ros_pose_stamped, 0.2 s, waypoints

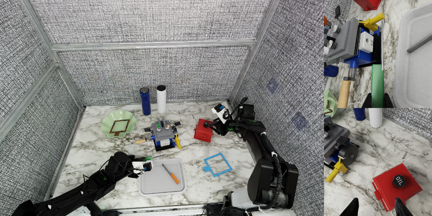R 375 -291 209, 61 51 -61, 64 -77 -2, 44. L 231 87 120, 59 -62 -52, -75 -16 -64, 14. Camera -124 6 885, 68 -3 -73, -5 -100 -1
right_pose: {position: {x: 0.3751, y: -0.2908, z: 0.2092}, orientation: {x: -0.845, y: -0.299, z: -0.415, w: 0.158}}
right_gripper: {position: 0.0439}
left_pose: {position: {x: 0.2313, y: 0.0874, z: 0.1204}, orientation: {x: -0.585, y: 0.647, z: -0.489, w: 0.011}}
left_gripper: {position: 0.0137}

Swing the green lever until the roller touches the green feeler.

right_pose: {position: {x: 0.3710, y: -0.2880, z: 0.2138}, orientation: {x: -0.838, y: -0.298, z: -0.427, w: 0.161}}
right_gripper: {position: 0.0453}
left_pose: {position: {x: 0.2127, y: 0.0806, z: 0.1172}, orientation: {x: -0.562, y: 0.685, z: -0.450, w: -0.110}}
left_gripper: {position: 0.0000}
